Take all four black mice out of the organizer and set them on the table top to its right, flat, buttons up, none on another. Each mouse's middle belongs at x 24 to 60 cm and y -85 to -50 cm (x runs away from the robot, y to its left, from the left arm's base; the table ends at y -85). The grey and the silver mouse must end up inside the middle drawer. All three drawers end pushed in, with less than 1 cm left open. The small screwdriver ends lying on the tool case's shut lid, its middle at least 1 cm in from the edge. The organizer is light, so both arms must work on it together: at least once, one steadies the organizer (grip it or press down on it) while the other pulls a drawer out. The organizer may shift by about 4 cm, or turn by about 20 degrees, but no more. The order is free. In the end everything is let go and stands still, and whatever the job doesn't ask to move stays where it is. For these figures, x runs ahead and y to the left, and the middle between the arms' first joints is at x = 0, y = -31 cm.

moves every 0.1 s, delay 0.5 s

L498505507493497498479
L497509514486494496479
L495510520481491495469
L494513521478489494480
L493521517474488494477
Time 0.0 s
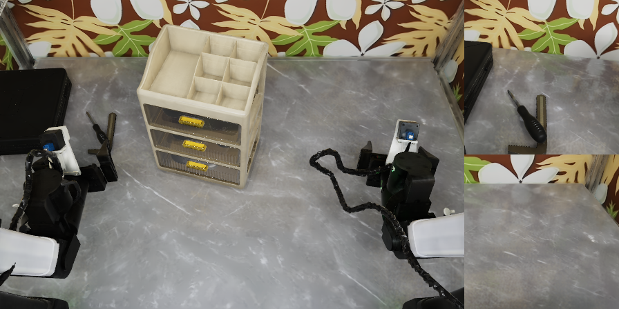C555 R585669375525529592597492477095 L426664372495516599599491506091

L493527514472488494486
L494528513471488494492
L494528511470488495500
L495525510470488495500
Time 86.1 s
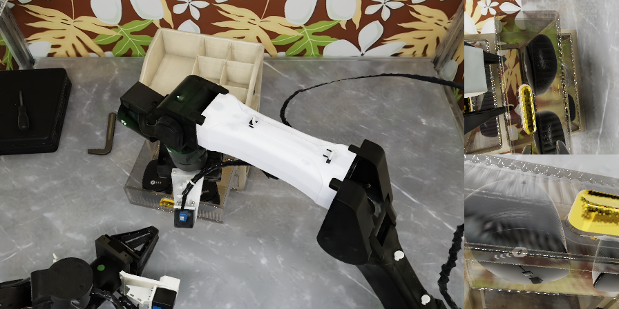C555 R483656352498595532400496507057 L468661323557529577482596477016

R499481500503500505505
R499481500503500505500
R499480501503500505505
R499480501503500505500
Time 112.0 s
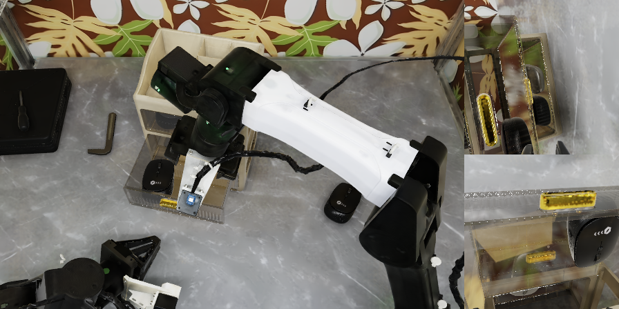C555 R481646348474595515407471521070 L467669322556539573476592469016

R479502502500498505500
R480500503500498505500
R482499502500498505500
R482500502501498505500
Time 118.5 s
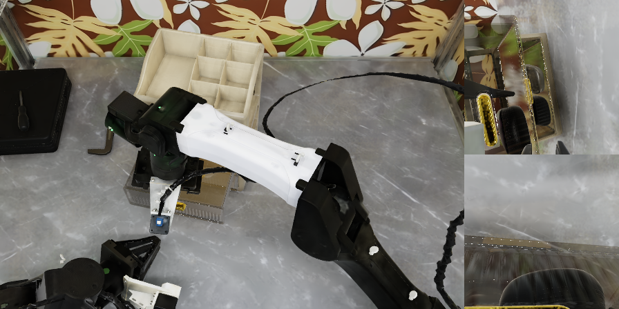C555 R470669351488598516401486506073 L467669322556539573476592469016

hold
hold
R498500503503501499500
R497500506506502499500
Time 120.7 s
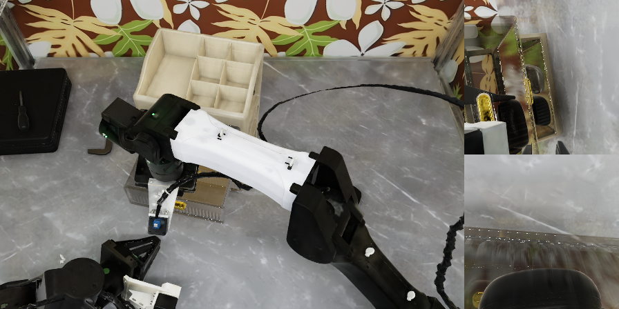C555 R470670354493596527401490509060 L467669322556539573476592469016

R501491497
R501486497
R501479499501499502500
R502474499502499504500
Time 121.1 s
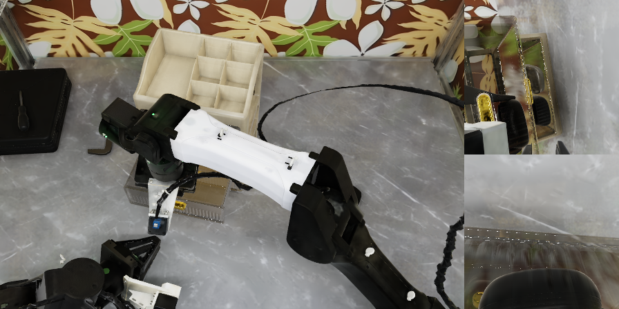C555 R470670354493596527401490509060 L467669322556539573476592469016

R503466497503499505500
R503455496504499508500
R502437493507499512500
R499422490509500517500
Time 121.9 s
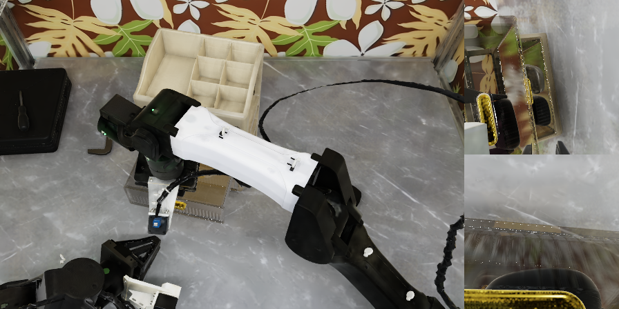C555 R470665352492596526401490509060 L467669322556539573476592469016

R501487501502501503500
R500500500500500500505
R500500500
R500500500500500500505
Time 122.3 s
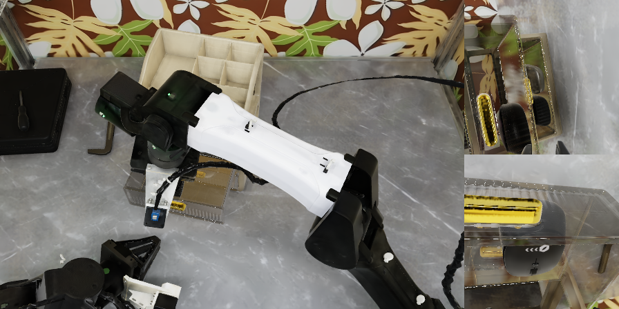C555 R470651350482593531403479507053 L467669322556539573476592469016

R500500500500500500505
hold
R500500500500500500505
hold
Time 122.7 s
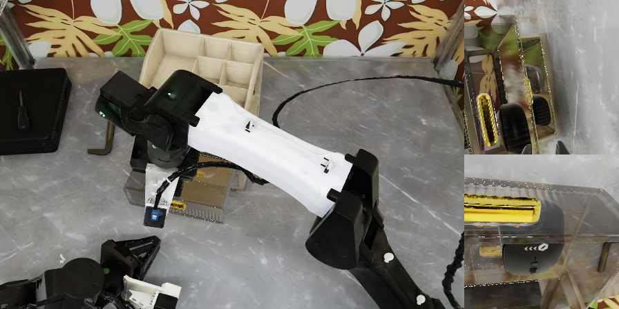C555 R470651350482593531403479508047 L467669322556539573476592469016

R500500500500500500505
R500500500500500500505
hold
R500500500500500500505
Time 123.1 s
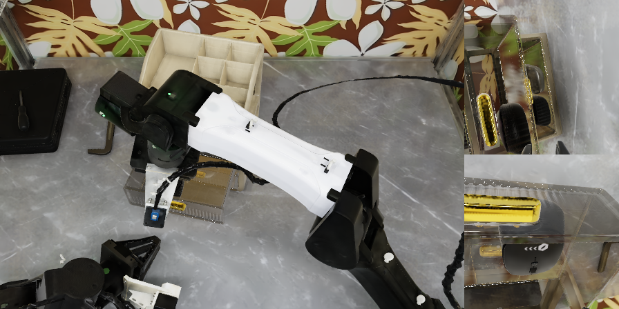C555 R470651350482593531403479508041 L467669322556539573476592469016

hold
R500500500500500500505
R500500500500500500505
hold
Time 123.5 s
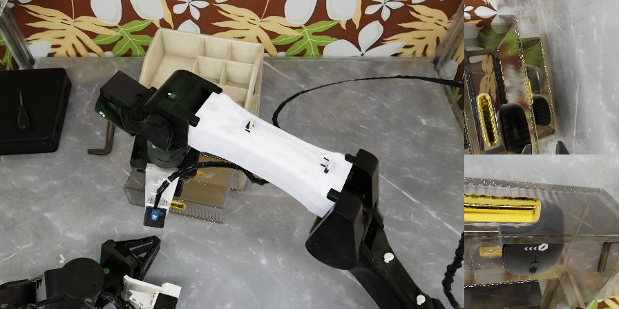C555 R470651350482593531403479508035 L467669322556539573476592469016

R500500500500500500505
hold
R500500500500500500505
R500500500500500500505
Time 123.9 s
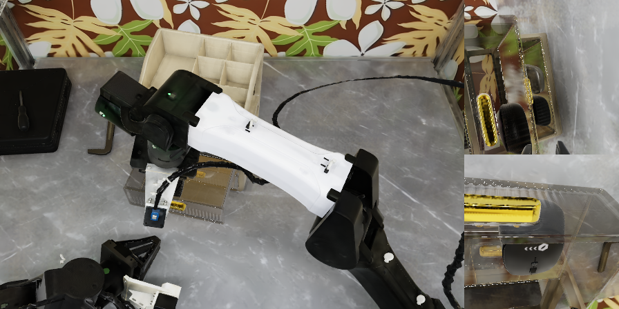C555 R470651350482593531403479508028 L467669322556539573476592469016

hold
R500500500500500500505
hold
R500500500500500500505
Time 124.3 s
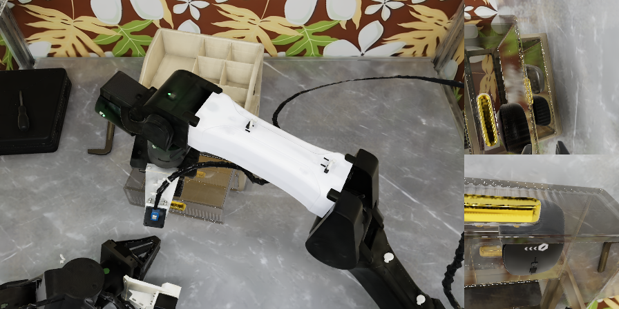C555 R470651350482593531403479508022 L467669322556539573476592469016

R500500500500500500505
hold
R500500500500500500505
hold
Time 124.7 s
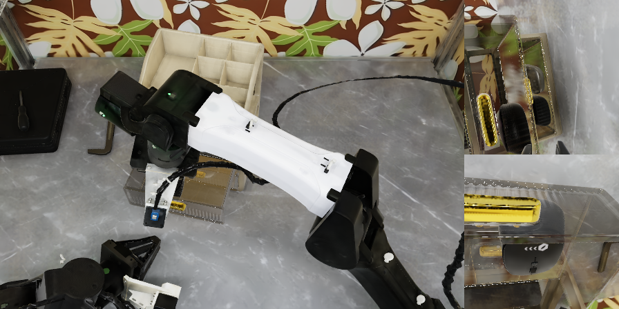C555 R470651350482593531403479508015 L467669322556539573476592469016

R500500500500500500505
R500500500500500500505
hold
R500500500500500500505
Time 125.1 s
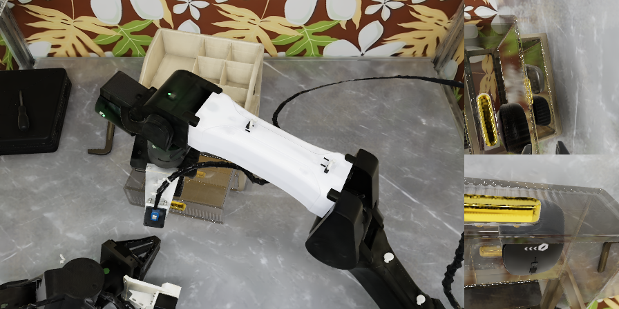C555 R470651350482593531403479508009 L467669322556539573476592469016

hold
R500500500500500500505
hold
hold
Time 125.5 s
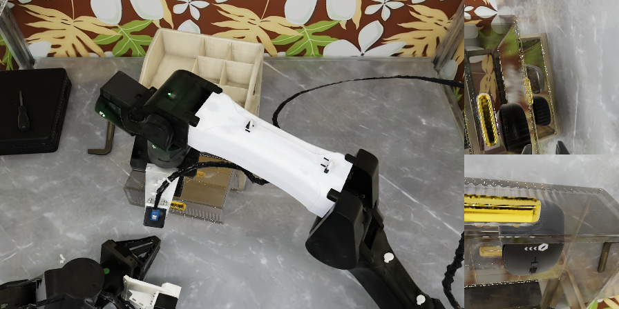C555 R470651350482593531403479508003 L467669322556539573476592469016

R500500500500500500540
R500500500500500500540
R500500500500500500540
R500500500500500500535
R500500500500500500526
R500500500500500500509
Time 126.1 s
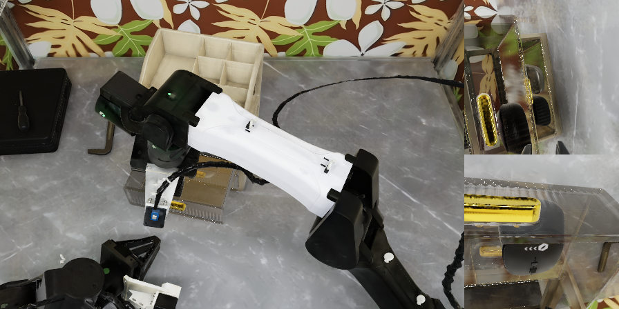C555 R470651350482593531403479508017 L467669322556539573476592469016

hold
hold
hold
R500510502498501499500
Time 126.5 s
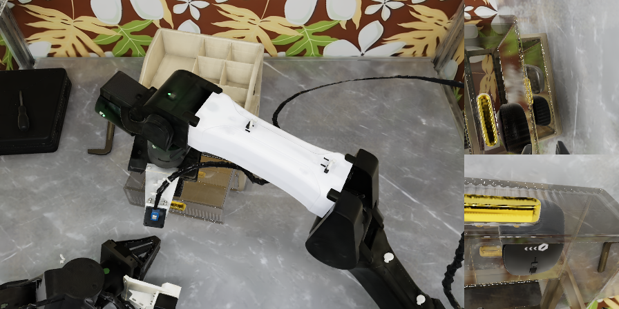C555 R470651350482593531403479508073 L467669322556539573476592469016

R500519504495502498500
R501529505493502497500
R501538507491503495500
R501538506492503495500
R500534506493502495500
R498527504495501497500
R497523503497501497500
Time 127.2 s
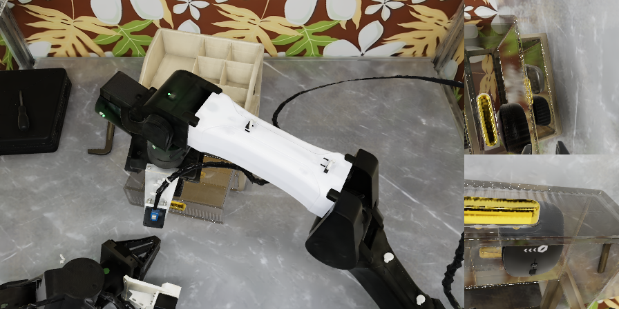C555 R469654349483594528402480509073 L467669322556539573476592469016

R497520503
R498520503
R499519503
R499517503
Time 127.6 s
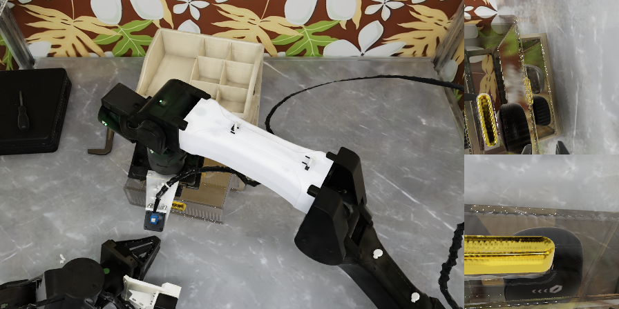C555 R470663350488597523402485512073 L467669322556539573476592469016

R500510503499501499500
R503507503
R507507502499501497500
R509507501498500496500
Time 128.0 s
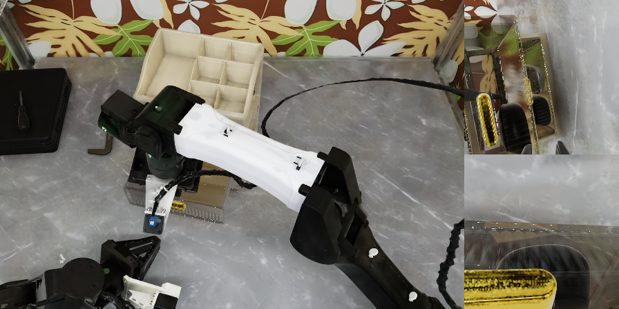C555 R469667351490597522402487512073 L467669322556539573476592469016

R512505502498501496500
R515505501498501495500
R517505500498500494500
R518505499498500493500
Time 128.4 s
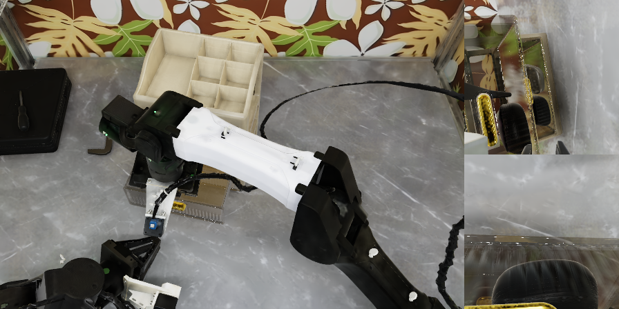C555 R469669351490597522402487512073 L467669322556539573476592469016

R519502499498500493500
R521502498498500492500
R520501498498500493500
R521502498498499493500
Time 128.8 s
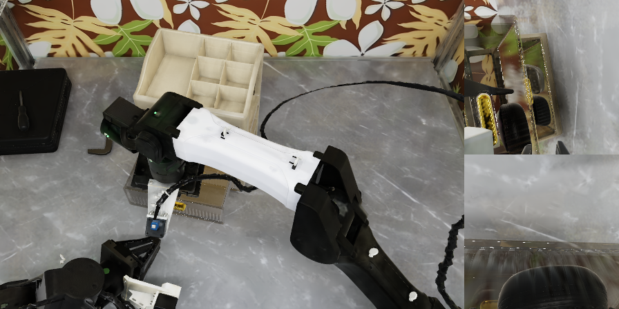C555 R471670351492597521401489513073 L467669322556539573476592469016

R521502497498499492500
R520501497498499493500
R519501498499499493500
R516501499499499494500
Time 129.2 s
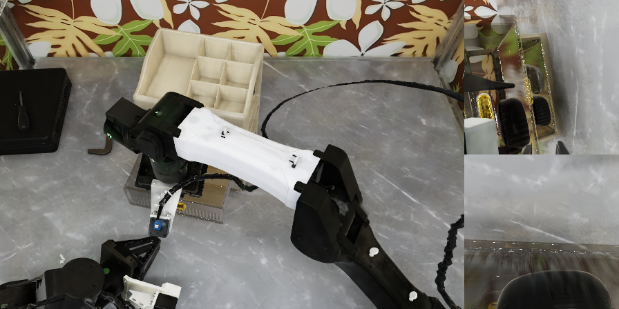C555 R472670351494598521401491514073 L467669322556539573476592469016

R513501499499499494500
R511500499499499495500
R511500499499499495500
R510500499499499496500
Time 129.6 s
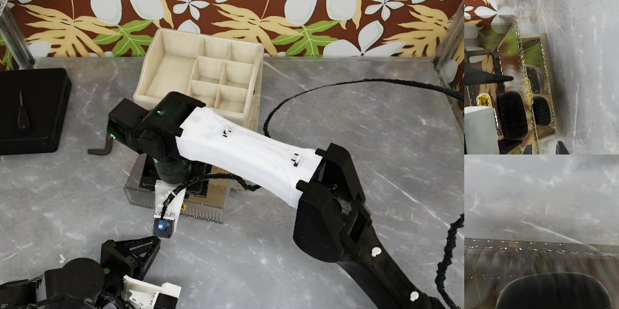C555 R475670351497598520401494515073 L467669322556539573476592469016

R510500499499499496500
R509500499499499496500
R509500499499499496500
R506500499499499497500
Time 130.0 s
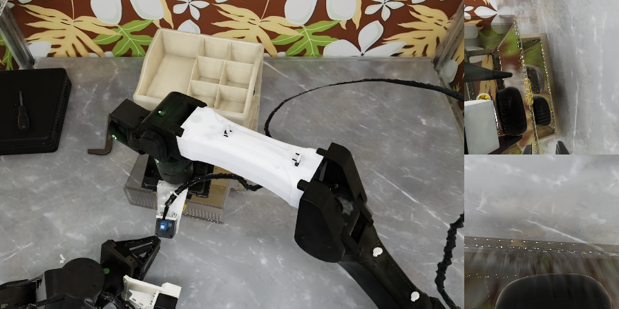C555 R475670350498598520401495515073 L467669322556539573476592469016

R503500500
hold
hold
R498501501
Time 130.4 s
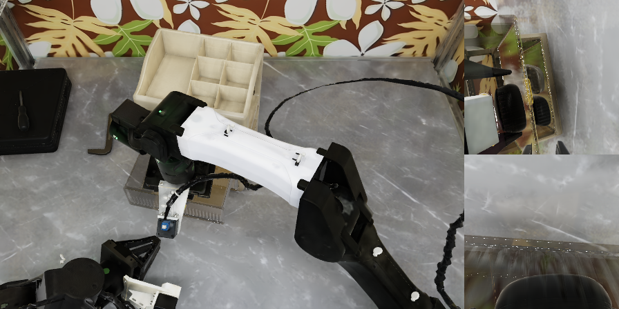C555 R477671350500598519401497515073 L467669322556539573476592469016

R498501501
R498501501
R498501501
R498501501
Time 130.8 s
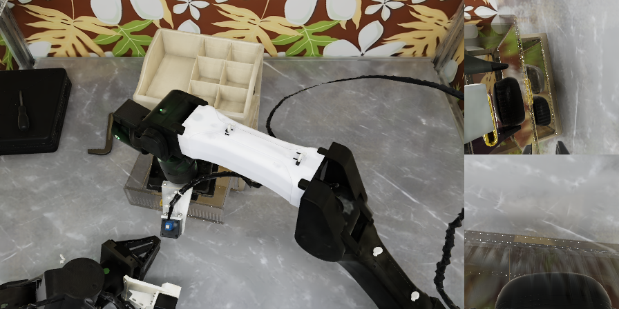C555 R478670350502598519401499514073 L467669322556539573476592469016

R498501501
R498501501
R497502503501499500500
R496503505502498499500
R496504507503498499500
R498505507503498498500
R500504505502498498500
R499503504
R500502503502500499495
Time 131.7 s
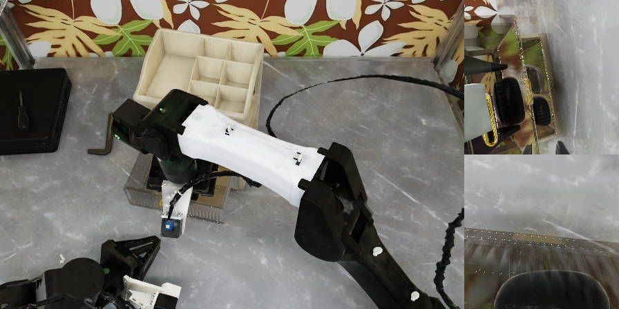C555 R477670350501598519401499513073 L467669322556539573476592469016

R500502503501500499495
R500503503
R500502502
R501502501
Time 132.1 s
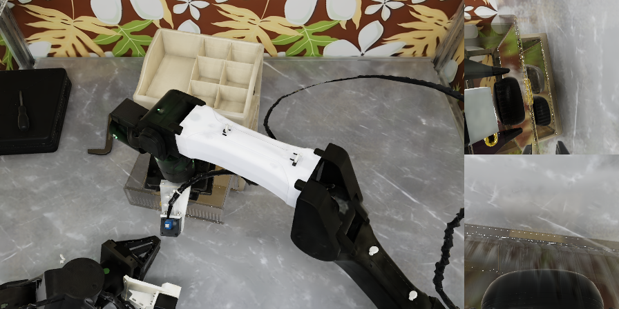C555 R477671351501598520401499510072 L467669322556539573476592469016

R501501501
R501501501501501499495
R501501500500501499495
R501501500500500500490
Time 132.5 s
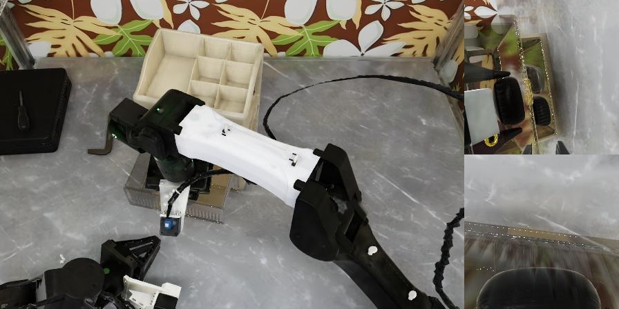C555 R477671352501598521401499510069 L467669322556539573476592469016

R501501499500500500490
R501501499500500500490
R501501499500500500490
R501501499500500500495
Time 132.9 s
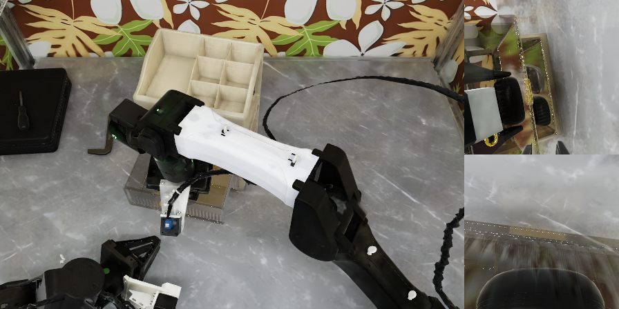C555 R477671352502598521401500510064 L467669322556539573476592469016

R501501499500500500495
R501501499500500500495
R501501499499500499505
hold
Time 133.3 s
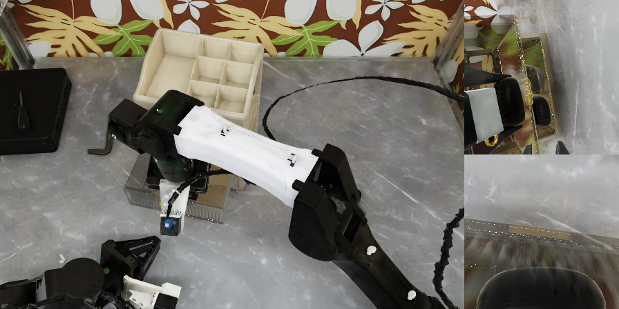C555 R477671352502598522401500510060 L467669322556539573476592469016

hold
R501498499
R500496498
R499491498500500500500
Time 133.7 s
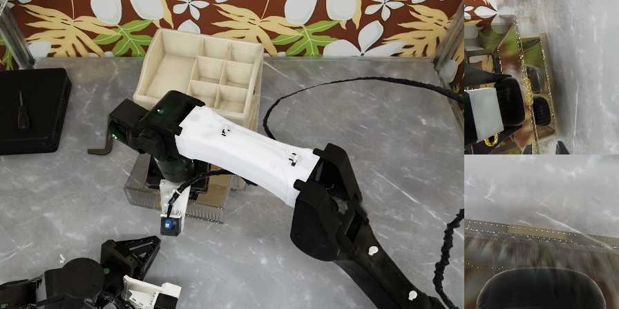C555 R477671352502598522401499510060 L467669322556539573476592469016

R499487498
R499479499502500503500
R497473499503500506500
R497464498505500508500
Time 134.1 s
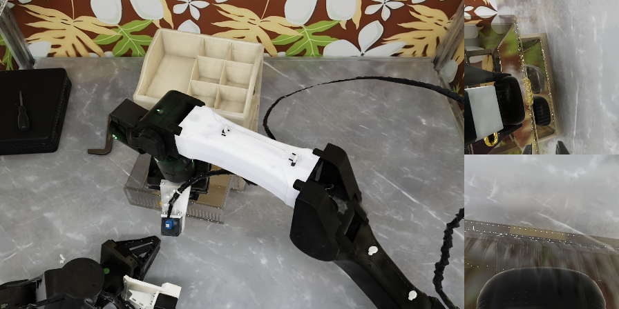C555 R477671352503598521401500510060 L467669322556539573476592469016

R496452497506500511500
R495436493509500515500
R494423490511500519500
R495434492509501517500
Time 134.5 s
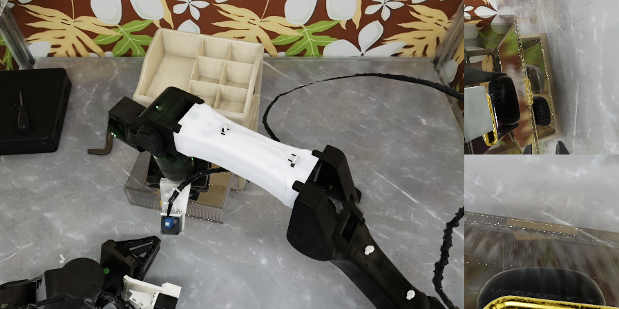C555 R477670352504598521401501510060 L467669322556539573476592469016

R496454496507501512500
R496476499503501508500
R495486500502501505500
R495486500502501505500
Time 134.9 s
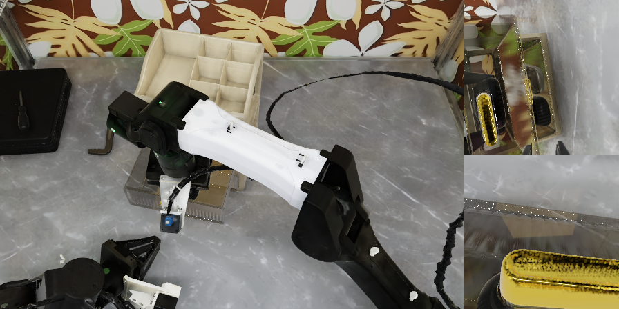C555 R477660350497597525401495510060 L467669322556539573476592469016

R495486500502501505500
R495488500502500505500
R496491500501500504500
R497492500501500503500
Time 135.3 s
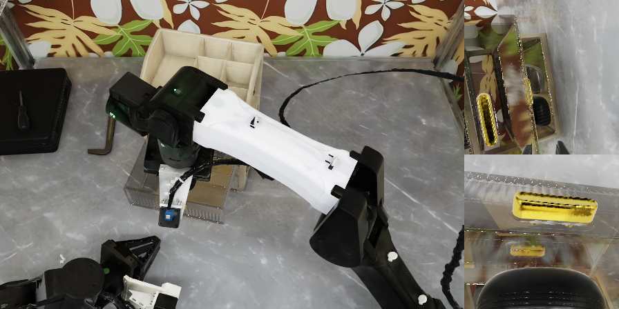C555 R477652349491595529401488509060 L467669322556539573476592469016

R498493500
R499493500
R499496500
R500496500
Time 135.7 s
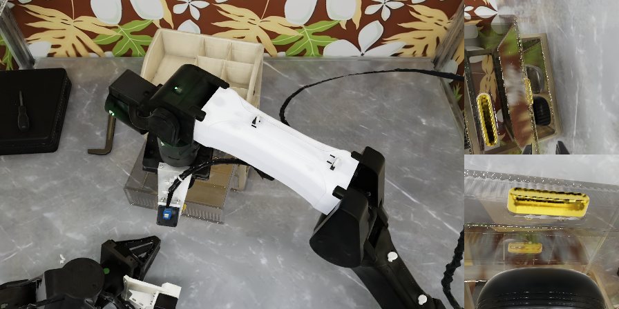C555 R476651349490595529401486510060 L467669322556539573476592469016

R500496500
R500496500
R500497500
hold
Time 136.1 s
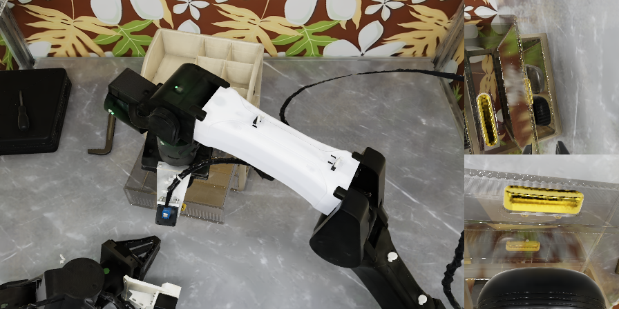C555 R476650349489595530402485510060 L467669322556539573476592469016

hold
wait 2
R513497494499505500500
R526493488498510500500
R536490484497514500500
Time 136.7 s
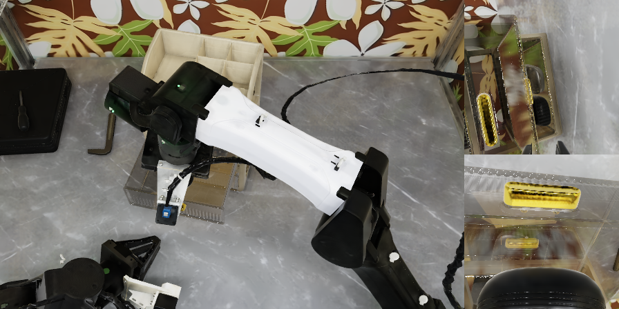C555 R476649349488594530402484510060 L467669322556539573476592469016

R540493484497516501500
R542502486496516500500
R544511487495517498500
R543515493496517497500 L502486501503496498506
R544517498496517498500 L504473502506493497506
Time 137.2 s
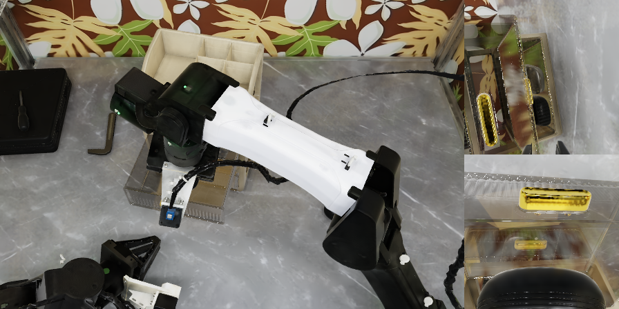C555 R482646346489595530403484516060 L467669322556539573476592469016

R545517501496516498500 L505459504509490495500
R544517509497516498500 L502451511511486491505
R540518515497514498500 L500449517512483489505
R539521520496514498500 L500452518512483489500
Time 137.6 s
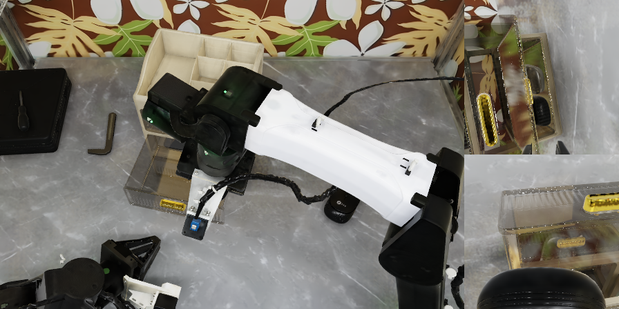C555 R495645340493596528406484530060 L468669322556539573475592469018

R536523524496512497500 L501456523512484490500
R534522525496511497500 L503459526512485489500
R533522526496509497500 L504460530512486490500
R522517516496505498500 L503467522510490491500
